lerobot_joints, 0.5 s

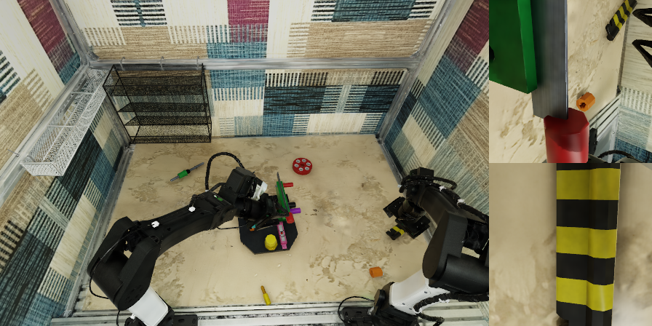R joints -24 86 54 -43 7 36, 264 -448 65, 15 -21 -97, -87 -48 -3, 70. L joints -40 90 59 -12 38 -60, 249 -41 165, 4 -84 -54, 4 -54 84, 44. Camera -147 70 872, 65 -2 -76, -4 -100 -1
{"right_j1.pos": -23.5, "right_j2.pos": 86.4, "right_j3.pos": 53.7, "right_j4.pos": -43.4, "right_j5.pos": 7.4, "right_j6.pos": 35.8, "right_grip.pos": 75, "left_j1.pos": -40.3, "left_j2.pos": 89.8, "left_j3.pos": 58.7, "left_j4.pos": -11.9, "left_j5.pos": 37.9, "left_j6.pos": -59.9, "left_grip.pos": 47}

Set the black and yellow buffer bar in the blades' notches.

{"right_j1.pos": -24.1, "right_j2.pos": 92.2, "right_j3.pos": 49.9, "right_j4.pos": -33.6, "right_j5.pos": 8.4, "right_j6.pos": 35.2, "right_grip.pos": 75, "left_j1.pos": -40.3, "left_j2.pos": 89.8, "left_j3.pos": 58.7, "left_j4.pos": -11.9, "left_j5.pos": 37.9, "left_j6.pos": -59.9, "left_grip.pos": 48}
